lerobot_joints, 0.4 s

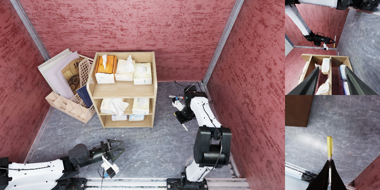R joints -3 92 74 -66 -8 -29, 309 -303 136, 10 11 -99, 44 -90 -5, 8. L joints -61 57 7 47 8 83, 136 15 186, 37 -93 -7, -16 1 -99, 62. Camera -139 -87 905, 64 1 -77, 1 -100 0
{"right_j1.pos": -3.2, "right_j2.pos": 92.4, "right_j3.pos": 74.0, "right_j4.pos": -66.1, "right_j5.pos": -7.7, "right_j6.pos": -28.7, "right_grip.pos": 9, "left_j1.pos": -60.6, "left_j2.pos": 56.7, "left_j3.pos": 6.6, "left_j4.pos": 46.6, "left_j5.pos": 7.7, "left_j6.pos": 82.5, "left_grip.pos": 67}

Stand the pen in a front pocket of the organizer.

{"right_j1.pos": 2.9, "right_j2.pos": 79.6, "right_j3.pos": 69.5, "right_j4.pos": -73.1, "right_j5.pos": -9.4, "right_j6.pos": -19.5, "right_grip.pos": 4, "left_j1.pos": -67.5, "left_j2.pos": 65.3, "left_j3.pos": 7.9, "left_j4.pos": 57.2, "left_j5.pos": 6.9, "left_j6.pos": 89.3, "left_grip.pos": 54}
